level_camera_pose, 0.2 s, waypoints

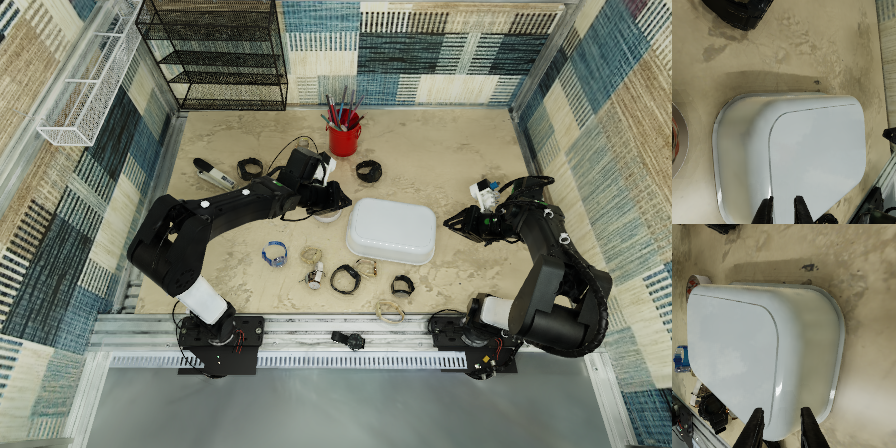R 287 793 422, -62 69 37, 73 68 -4, 22. L 21 774 476, 71 66 25, 70 -69 -20, 12. Camera 892, 0 88 47, 100 0 0
R572698355438569537573568496022 L505693369571566525570431480012

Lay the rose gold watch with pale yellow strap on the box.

R557696346455585529585550483034 L498701372556582510582447476011
